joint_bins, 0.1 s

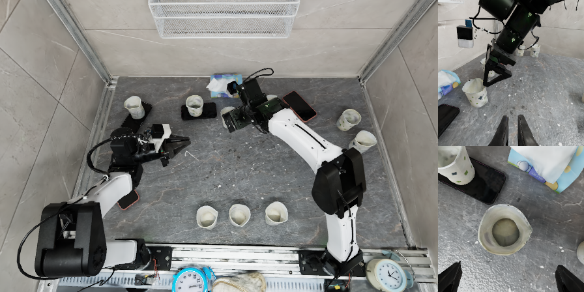R joints 32 126 109 -39 0 0, 481 -8 113, 48 29 -83, 53 -85 0, 91. L joints 2 87 35 34 70 16, 338 162 184, 36 -93 -10, -93 -36 4, 11. Camera 23 36 842, 42 3 -91, 2 -100 -2

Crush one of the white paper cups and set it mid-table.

128 128 128 128 128 128 255 128 128 128 129 128 128 29
